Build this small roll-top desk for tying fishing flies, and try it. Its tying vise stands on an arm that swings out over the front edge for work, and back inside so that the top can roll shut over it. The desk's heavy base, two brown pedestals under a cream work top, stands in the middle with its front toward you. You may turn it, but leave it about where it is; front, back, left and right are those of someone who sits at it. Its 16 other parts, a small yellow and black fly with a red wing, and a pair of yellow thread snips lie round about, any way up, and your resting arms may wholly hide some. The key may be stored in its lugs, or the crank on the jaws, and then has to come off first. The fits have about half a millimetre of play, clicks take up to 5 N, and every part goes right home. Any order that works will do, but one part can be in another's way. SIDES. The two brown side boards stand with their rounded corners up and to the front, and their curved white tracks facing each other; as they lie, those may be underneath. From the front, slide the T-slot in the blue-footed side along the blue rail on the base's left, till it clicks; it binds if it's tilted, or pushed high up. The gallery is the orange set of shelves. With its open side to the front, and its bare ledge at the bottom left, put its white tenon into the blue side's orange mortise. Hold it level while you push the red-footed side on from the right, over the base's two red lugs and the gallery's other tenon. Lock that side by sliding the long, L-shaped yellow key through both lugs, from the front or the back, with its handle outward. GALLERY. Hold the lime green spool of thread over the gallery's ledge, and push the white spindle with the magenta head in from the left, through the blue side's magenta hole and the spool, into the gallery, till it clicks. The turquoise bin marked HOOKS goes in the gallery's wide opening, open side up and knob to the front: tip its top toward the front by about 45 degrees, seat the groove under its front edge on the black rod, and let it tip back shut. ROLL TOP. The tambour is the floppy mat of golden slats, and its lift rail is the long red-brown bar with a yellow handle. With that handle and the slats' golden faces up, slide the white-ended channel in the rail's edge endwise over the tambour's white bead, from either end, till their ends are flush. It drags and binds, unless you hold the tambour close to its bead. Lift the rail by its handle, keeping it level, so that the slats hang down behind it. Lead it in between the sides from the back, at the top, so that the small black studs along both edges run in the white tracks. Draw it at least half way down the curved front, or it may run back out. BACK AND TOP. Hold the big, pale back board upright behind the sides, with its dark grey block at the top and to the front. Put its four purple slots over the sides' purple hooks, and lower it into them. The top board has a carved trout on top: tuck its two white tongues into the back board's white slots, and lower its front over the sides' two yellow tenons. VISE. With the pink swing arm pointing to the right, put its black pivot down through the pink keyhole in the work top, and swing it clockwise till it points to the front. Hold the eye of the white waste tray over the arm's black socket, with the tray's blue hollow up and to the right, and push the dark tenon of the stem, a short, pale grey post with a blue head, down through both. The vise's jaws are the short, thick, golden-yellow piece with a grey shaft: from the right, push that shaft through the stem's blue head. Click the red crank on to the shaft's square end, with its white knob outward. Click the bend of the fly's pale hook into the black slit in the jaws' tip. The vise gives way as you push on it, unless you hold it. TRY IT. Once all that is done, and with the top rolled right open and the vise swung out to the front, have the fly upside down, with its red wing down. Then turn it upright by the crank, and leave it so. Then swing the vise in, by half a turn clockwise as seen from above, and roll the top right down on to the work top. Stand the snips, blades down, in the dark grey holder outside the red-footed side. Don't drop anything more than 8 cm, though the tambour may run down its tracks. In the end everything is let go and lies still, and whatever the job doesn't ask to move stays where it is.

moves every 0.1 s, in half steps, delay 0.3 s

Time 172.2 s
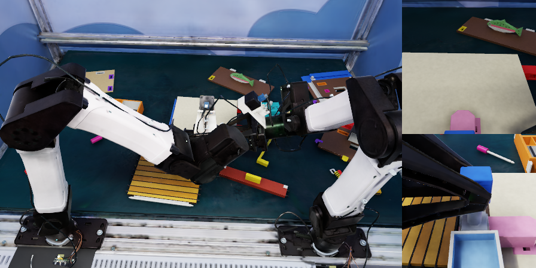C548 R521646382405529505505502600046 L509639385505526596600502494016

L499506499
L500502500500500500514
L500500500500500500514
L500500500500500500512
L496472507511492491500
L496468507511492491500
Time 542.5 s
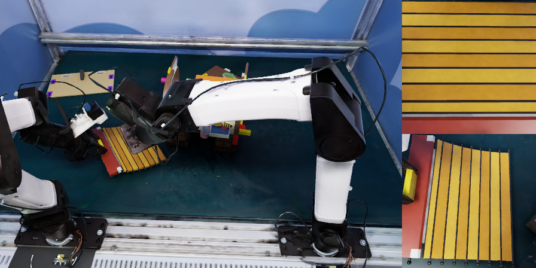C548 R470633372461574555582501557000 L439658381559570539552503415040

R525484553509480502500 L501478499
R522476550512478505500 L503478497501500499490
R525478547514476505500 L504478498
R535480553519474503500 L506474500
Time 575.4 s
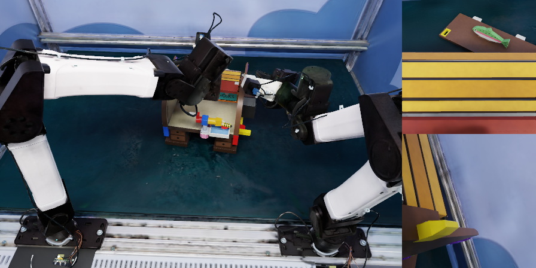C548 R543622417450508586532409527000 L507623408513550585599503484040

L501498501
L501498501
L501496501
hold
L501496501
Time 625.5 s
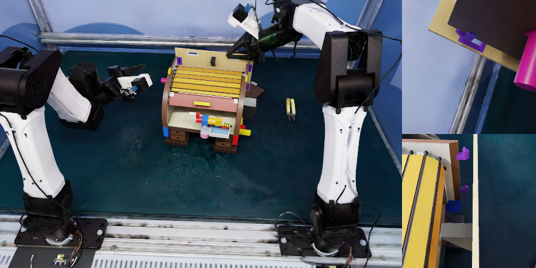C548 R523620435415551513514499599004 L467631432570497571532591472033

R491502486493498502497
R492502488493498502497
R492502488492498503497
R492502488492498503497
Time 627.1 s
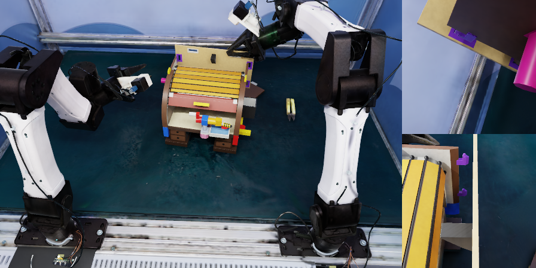C548 R523618435415551514515497599004 L467631432570497571532591472033

R490520505492496503497
R492522506492496503497
R490522505492496503497
R490522505492496503497
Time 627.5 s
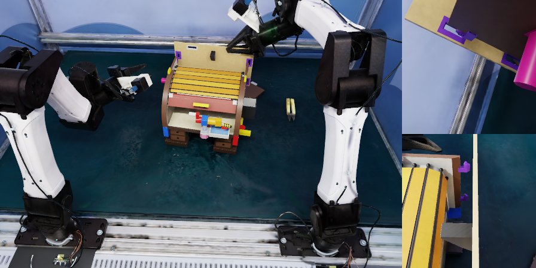C548 R523615435415551514515498599004 L467631432570497571532591472033

R490520505494496503497
R493520505494498503497
R497516503
R499510501
R500506503
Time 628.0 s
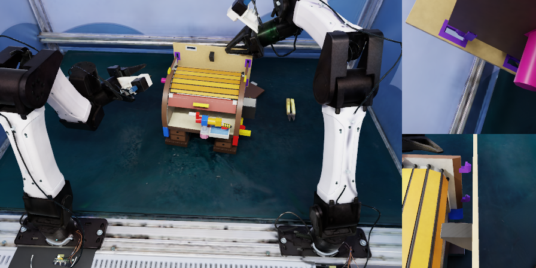C548 R522616435414550512514500599004 L467631432570497571532591472033

R500506503
R500506503
R500506503
R500506503
R500506503
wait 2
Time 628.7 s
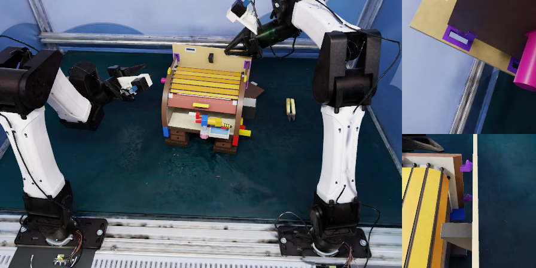C548 R522618435414550511513501599004 L467631432570497571532591472033

hold
hold
hold
hold
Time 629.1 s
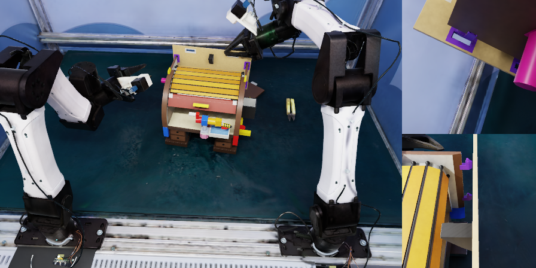C548 R522618435414550511513502599004 L467631432570497571532591472033

R503498500
R507496498
R504496496
R502496491
R502494489
R501490484
R500490482
R500490479
R502490480
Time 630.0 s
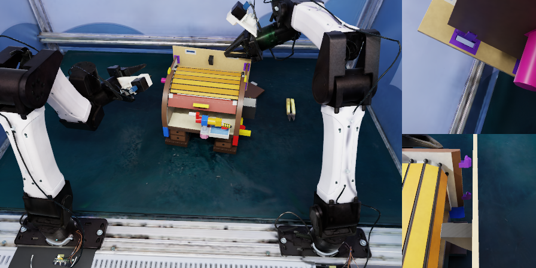C548 R522619435414549511514502599004 L467631432570497571532591472033

R502490480
R500490479
R499490480
R502490480
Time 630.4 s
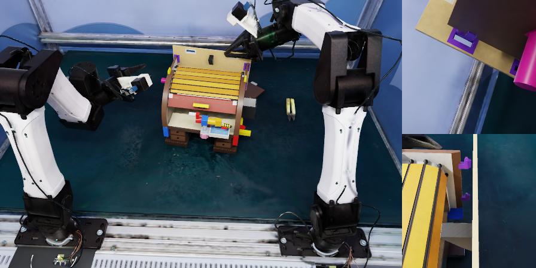C548 R522619435414549512514500599004 L467631432570497571532591472033

R502490480
R502490480
R502490480
R502490480
R502490480
R502490480
R502490480
R500490482
R500488482
R500488482
R499486480
R498486479
R498486479
R498486479
R498486479
R498486479
R498486479
R498486479
R499486477
R498486479
R498486479
R498486479
R498486479
R498486479
R498486479
R499484477
R499480477
R499478477498500496497
R500476476
R499472475
R499470475500500497497
R500468473
R500466473
R500466473
R500466473
R500466473
R500466473
R499468475
R499470477
R497478489
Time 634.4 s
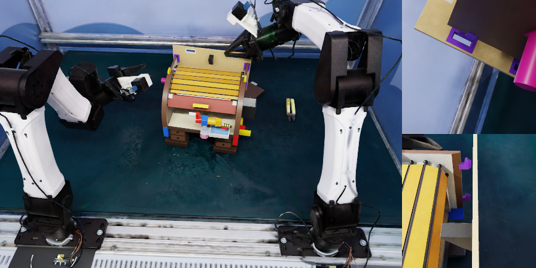C548 R522619435414549512514500599004 L467631432570497571532591472033

R500478500507500504497
R500478500507500504497
R500480500507500504497
R500480503507500504497
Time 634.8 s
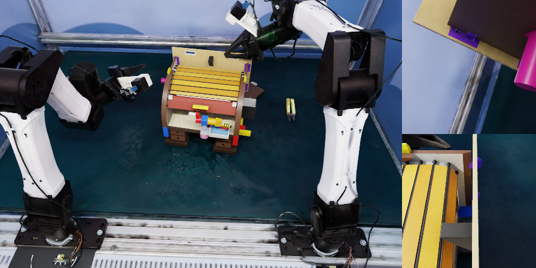C548 R521618432415551511514502599004 L467631432570497571532591472033

R500478503507500504497
R499478504507500504497
R499480504507500504497
R499480504507500504497
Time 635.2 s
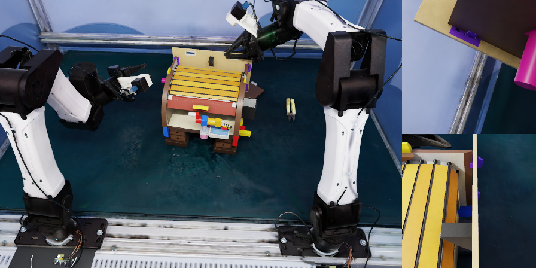C548 R522618431415552511514502599004 L467631432570497571532591472033

R499480504507500504497
R499480504507500504497
R499484501504498504497
R499488499
R498494496502498504497
R497498494499498504497
R495502493
R495506493496498504497
R497512494
R496516496
R497520497496498502497
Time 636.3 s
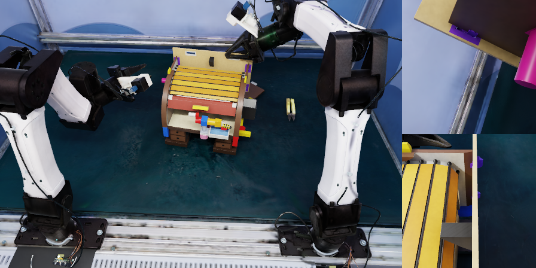C548 R522618431415552512515502599004 L467631432570497571532591472033

R499526499
R500530500493498499497
R500536500493498499497
R501540501493498496497
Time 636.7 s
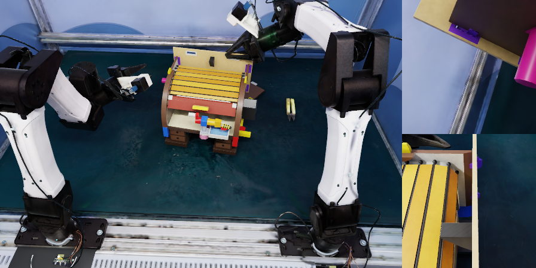C548 R522618431415551512516502599004 L467631432570497571532591472033

R501544501493500496497
R503544503493500496497
R503544503491500495497
R501544501490498496497
R501544501490498496497
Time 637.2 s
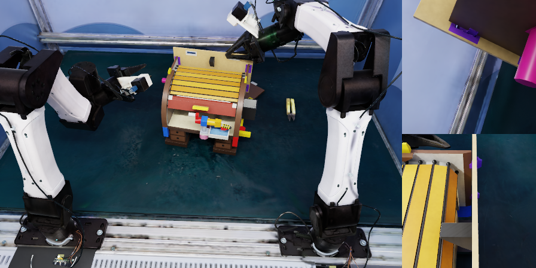C548 R522618431415551513516502599004 L467631432570497571532591472033

R501544501490498496497
R501544501490498496497
R501544501490498496497
R501544501490498496497
R501544501490498496497
R501544501490498496497
R501544501490498496497
R501544501490498496497
R501544501490498496497
R500500500500500500497
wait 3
R499504499
R497506497497498500497
R497510497
R496512496494498500497
R496516496494498500497
R496518496493498499497
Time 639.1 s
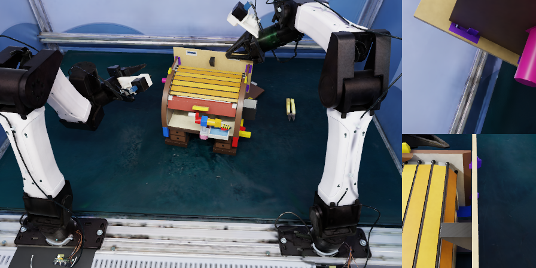C548 R522618431415551513517501599004 L467631432570497571532591472033

R497520497493498499497
R498524496493498499497
R498526496491498498497
R498530496490498499497
R500532497491500498497
R501534499490500496497
R501534499489500498497
R501534499489500498497
R501534499489500498497
R501534499489500498497
R501534499489500498497
R501534499489500498497
R501534499489500498497
R501534499489500498497
R501534499489500498497
R501534499489500498497
R501534499489500498497
R501534499489500498497
R501534499490500496497
R501534499489500498497 L493488472499496504468
R501534499489500498497 L485478446497492506468
R501534499489500498497 L479464422499490510488
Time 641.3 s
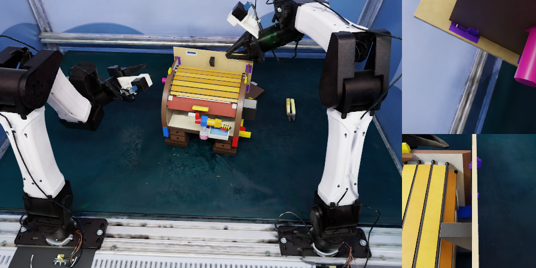C548 R522618431415551514517501599004 L467631432570497571532591472033

R501534499489500498497 L486462441502492507500
R501534499489500498497 L493490442499484513500
R501534499489500498497 L501524436491476519500
R501534499489500498497 L504538430490472520500
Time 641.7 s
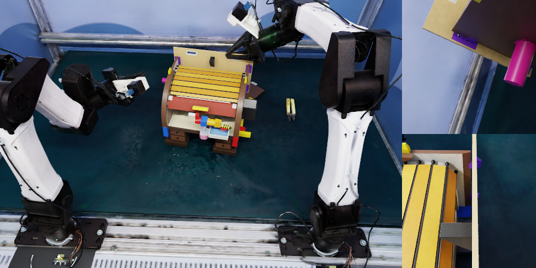C548 R522618431415551514517501599004 L465626423569499573530591473000

R501534499489500498497 L508536432494468524500
R501534499489500498497 L503546440493460529500
R501534499489500498497 L498550455493462526500
R501534499489500498497 L489552455491458527500
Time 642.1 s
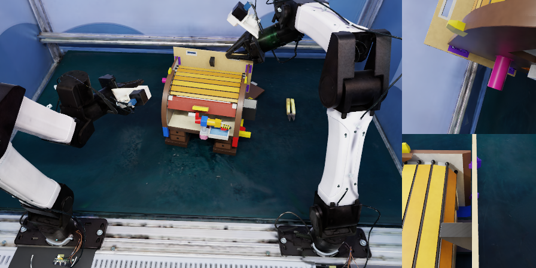C548 R522618431415551514517501599004 L466626412563504578526593474000

R501534499489500498497 L486552453493454529500
R501534499489500498497 L486544455496460526500
R501534499489500498497 L483542453496456526500
R501534499489500498497 L478544453496450529500
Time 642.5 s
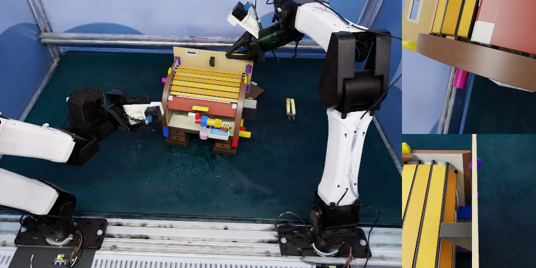C548 R522618431415551514517501599004 L470633403551513585518595474000

R501534499489500498497 L479536454497456524500
R501534499489500498497 L477542460498454523500
R501534499489500498497 L474548466498450523500
R501534499489500498497 L482532475499460516500
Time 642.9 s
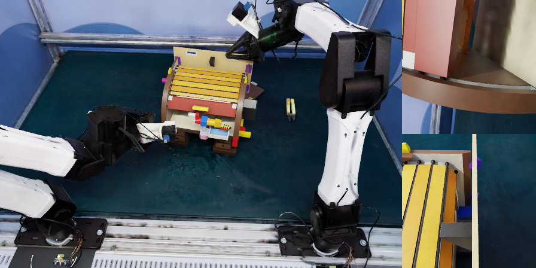C548 R522618431415551514517501599004 L475639393538522590507596474000

R501534499489500498497 L491520492503464508500
R501534499489500498497 L495512509507466501500
R501534499489500498497 L506522508506472503500
R501534499489500498497 L511518502506480500500
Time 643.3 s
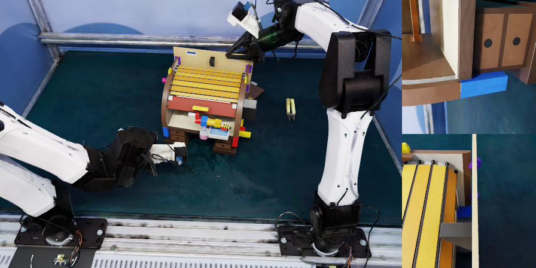C548 R522618431415551514517501599004 L475649386521529593495596471000

R501534499489500498497 L509498502507484493500
R501534499489500498497 L509492508507488490500
R501534499489500498497 L509492511507490490500
R501534499489500498497 L508500512505492494500
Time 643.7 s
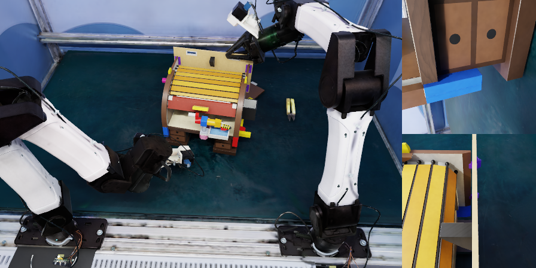C548 R522618431415551514517501599004 L475655387508531595491595470000

R501534499489500498497 L508500512505492494500
R501534499489500498497 L509496514507494493500
R501534499489500498497 L509494517508494491500
R501534499489500498497 L509494517508494491500
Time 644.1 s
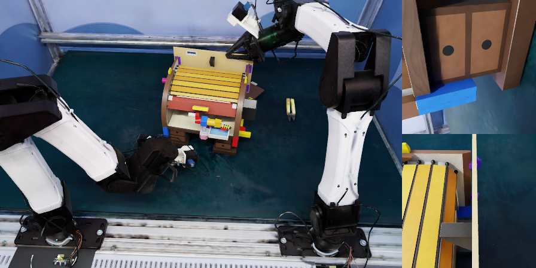C548 R522618431415551514517501599004 L476657388506531595492595470000

R501534499489500498497 L508490512507494493500
R501534499489500498497 L508486510505496494500
R501534499489500498497 L503484508505496494500
R501534499489500498497 L500486506505496494500
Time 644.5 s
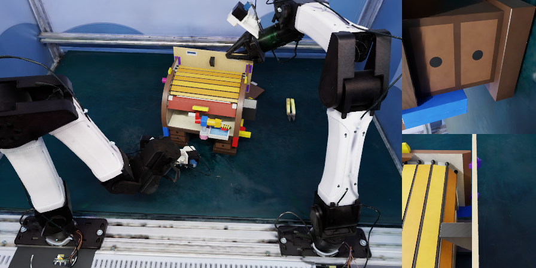C548 R522618431415551514517501599004 L477659389505530595493595470000

R501534499489500498497 L500486506504496496500
R501534499489500498497 L499488504504496496500
R501534499489500498497 L499488504503496497500
R501536499489500498497 L499490504
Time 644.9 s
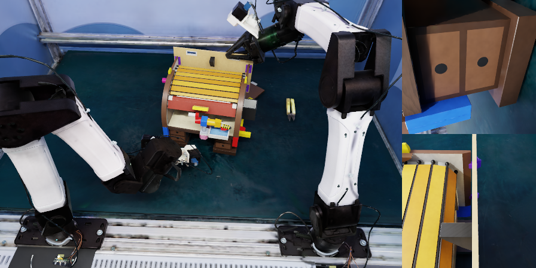C548 R522618431415551514517501599004 L478658390506529595494596471000

R501534499489500498497 L500492503
R501534499489500498497 L499494501
R501534499489500498497
R501534499489500498497
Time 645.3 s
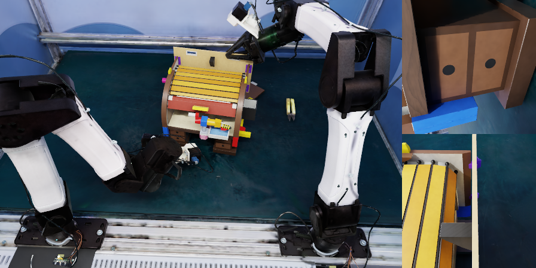C548 R522618431415551514517501599004 L478657390505528596496596472000

R501534499489500498497
R501534499489500498497
R501534499489500498497
R501534499489500498497
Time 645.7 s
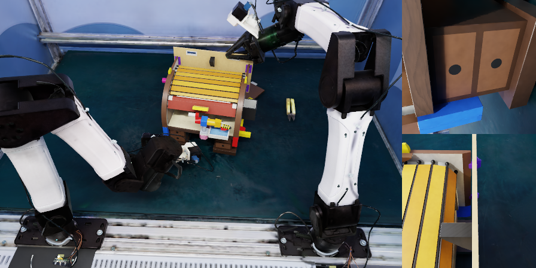C548 R522618431415551514517501599004 L478656391504528596496596472000

R501534499489500498497 L502502504
R501534499489500498497 L502500510
R501534499489500498497 L505500512
R501534499489500498497 L508500515
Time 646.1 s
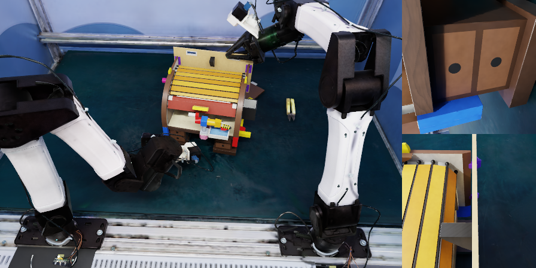C548 R522618431415551514517501599004 L478657391504528596496596472000

R501534499489500498497 L512502514
R501534499490500496497 L513504515
R501534499489500498497 L515508513499506501500
R501534499489500498497 L515510513500506503500
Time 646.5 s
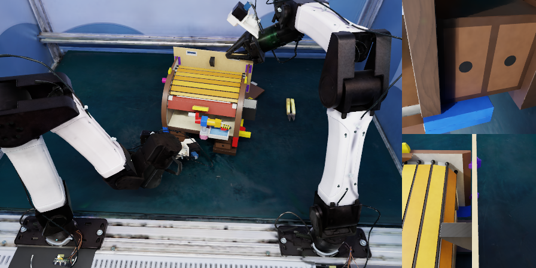C548 R522618431415551514517501599004 L477656393502527596498596473000

R501534499489500498497 L515512508499508504500
R501534499489500498497 L514512505497508503500
R501534499489500498497 L516508501499508501500
R501534499489500498497 L516508501499508501500
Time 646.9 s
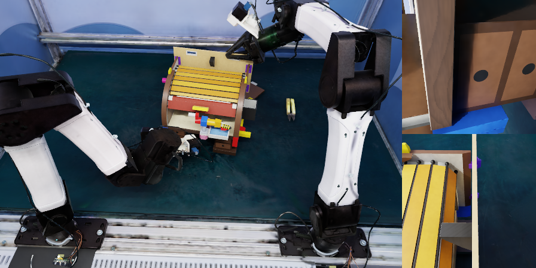C548 R522618431415551514517501599004 L477655395501526596498596474000

R501534499490500496497 L516508501499508501500
R501534499489500498497 L516508501497508500500
R501534499489500498497 L516508501499508499500
R501534499489500498497 L514506499499506499500
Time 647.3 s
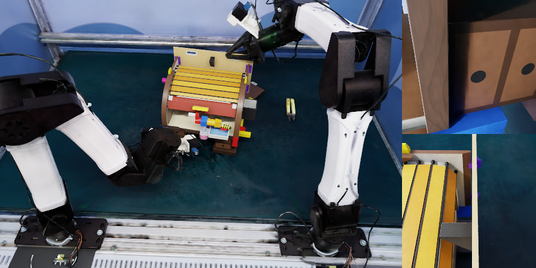C548 R522618431415551514517501599004 L477655395501526596498596474000

R501534499490500496497 L514504499499506499500
R501534499490498496497 L514502499497506497500
R501534499490498496497 L514502499497506497500
R501534499490498496497 L513502498497506497500
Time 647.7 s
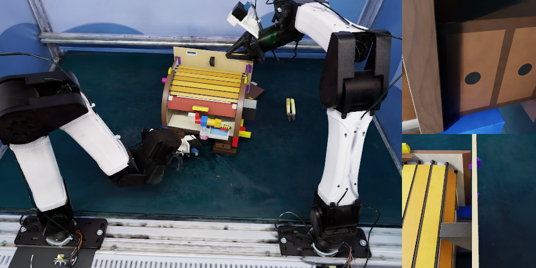C548 R522618431415551514517502599004 L476656396500526597496597474000

R501534499490498496497 L513502498497506497500
R501534499490498496497 L511502499497506497500
R501534499490498496497 L511502499497506497500
R501534499490498496497 L511502499497506497500
R501534499490498496497 L511502499497506497500
R501534499490498496497 L511502499497506497500
R501534499490498496497 L511502499497506497500
R501534499490498496497 L511502499497506497500
R501534499490498496497 L513502501497506497500
R501534499490498496497 L514502502497506497500
R501534499490498496497 L514502505497506497500
R501534499490498496497 L516502506497506497500
R501534499490498496497 L517502505498506496500
R501534499490498496497 L519500503498506496500
R501534499490498496497 L517498502498506496500
R501534499490498496497 L516496503500504497500
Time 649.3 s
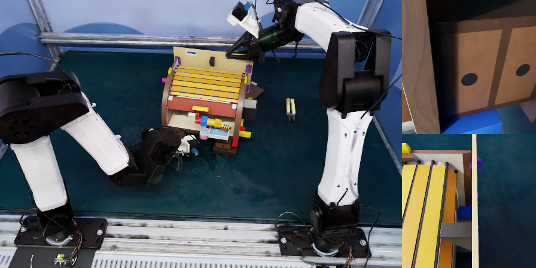C548 R522618431415551514517502599004 L476656396500526596496596474000

R501534499490498496497 L516496503500504497500
R501534499490498496497 L516496503500504497500
R501534499490498496497 L516496503500504494500
R501534499490498496497 L516496503500504494500
R501534499490498496497 L516496503500504494500
R501534499490498496497 L516496503500504494500
R501534499490498496497 L516496503500504494500
R501534499490498496497 L516496503500504494500
R501534499490498496497 L516496503500504494500
R501534499489498498497 L514496494500506494500
R501534499490498496497 L512496484500506494500
R501534499490498496497 L507496477500506494500
R501534499490498496497 L506496470498506496500
R501534499490498496497 L504496469498506496500
R501534499490498496497 L507494474501516496500
R501534499490498496497 L510492480503524494500
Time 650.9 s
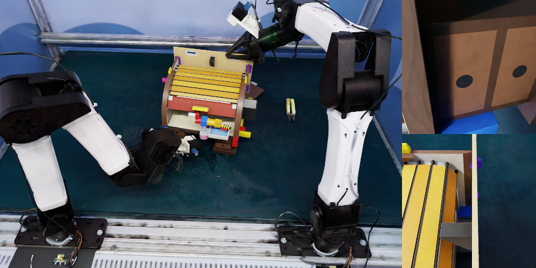C548 R522618431415551514517502599004 L477657396500527596496596473000

R501534499489498498497 L495490488507524498500
R501534499490498496497 L487486494509520502500
R501534499490498496497 L485482502509510502500
R501534499490498496497 L478482510509498502500
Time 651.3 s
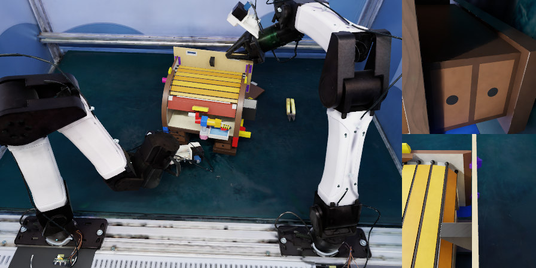C548 R522618431415551514517502599004 L482658392516529594495596471000

R501534499490498496497 L472486510506492503500
R501534499490498496497 L466492507504488504500
R501534499489498498497 L462494506504486504500
R501534499490498496497 L462494503504484504500
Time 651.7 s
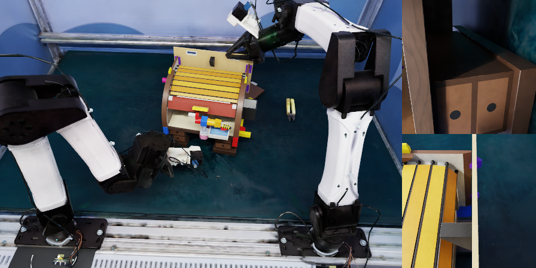C548 R522618431415551514517502599004 L486657391528528592493596473000

R501534499490498496497 L461494505506484505500
R501534499490498496497 L459496503506482505500
R501534499490498496497 L459496503505484507500
R501534499490498496497 L466498505503484506500
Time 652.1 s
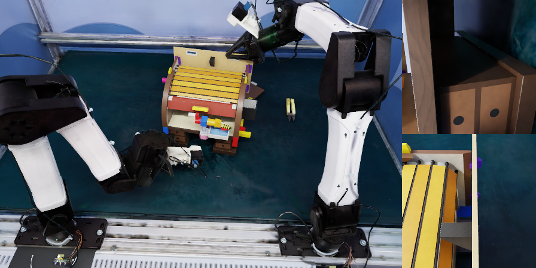C548 R522618431415551514517502599004 L486656391529528591493596473000

R501534499490498496497 L476496505503488503500
R501534499490498496497 L485504502502492504500
R501534499490498496497 L490506499
R501534499489498498497 L494508500
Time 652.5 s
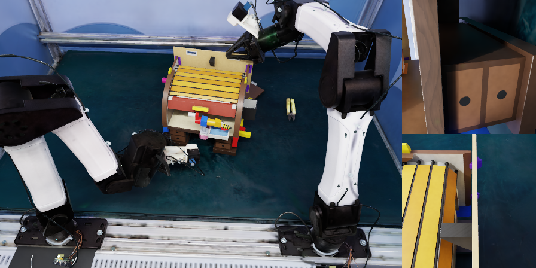C548 R522618431415551514517502599004 L483655392525526593494597475000

R500534497490498496497 L499508499
R501534499490498496497 L501506499
R501534499490498496497 L501506499
R501534499490498496497 L501506499
